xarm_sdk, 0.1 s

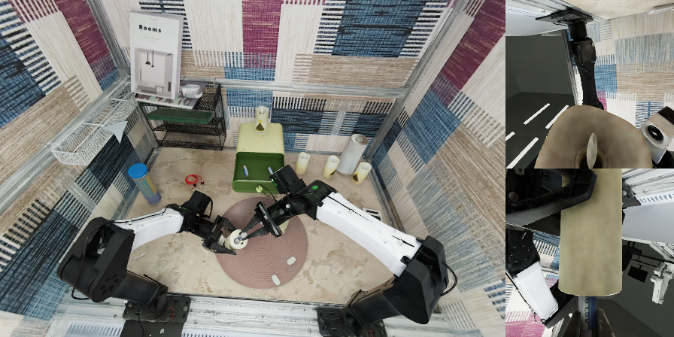R 153 34 256, -43 81 -41, -74 -57 -35, 13. L 163 65 164, -32 -94 -7, 93 -33 13, 52. Camera -99 6 817, 66 3 -75, 7 -100 1
right.set_servo_cartesian([153.2, 34.4, 256.3, -139.3, 57.1, -16.4])
right.set_gripper_position(122)
left.set_servo_cartesian([162.8, 65.4, 163.8, 118.2, 81.4, 9.0])
left.set_gripper_position(474)

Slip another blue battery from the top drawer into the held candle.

right.set_servo_cartesian([156.1, 34.0, 255.7, -139.9, 56.4, -17.5])
right.set_gripper_position(0)
left.set_servo_cartesian([162.9, 65.4, 163.7, 118.3, 81.3, 9.2])
left.set_gripper_position(100)
